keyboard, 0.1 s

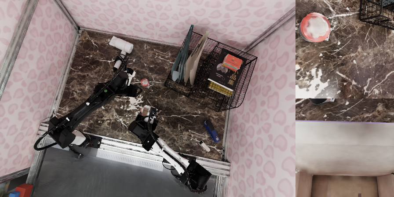R -9 979 68, 2 75 66, 93 22 -28, 81. L -68 912 215, 60 78 18, 79 -54 -30, 60. Camera 1068, 0 98 18, 100 0 0

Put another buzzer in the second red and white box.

R> a6 f8 l2 x11 L> d3 f4 w7 i1 e1 j3 z13
